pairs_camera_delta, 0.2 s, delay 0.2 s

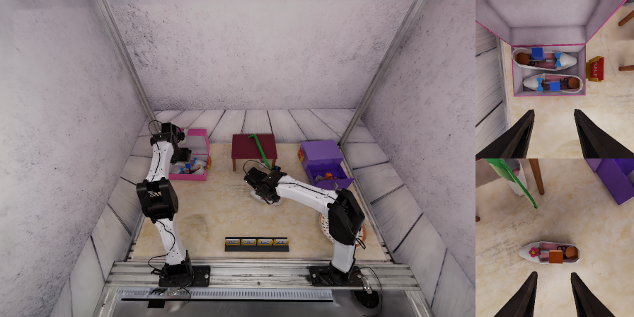R 152 159 894, 21 22 95, 91 31 -27, 48. L -277 8 958, 4 31 95, 100 3 -6, 56. Camera 902, -2 -65 -76

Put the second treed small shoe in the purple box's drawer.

R: position x=+3 y=+2 z=+30 rotation rx=+1.5 ry=-0.7 rz=+0.4 grip=+1 | L: position x=+0 y=+0 z=+0 grip=+1
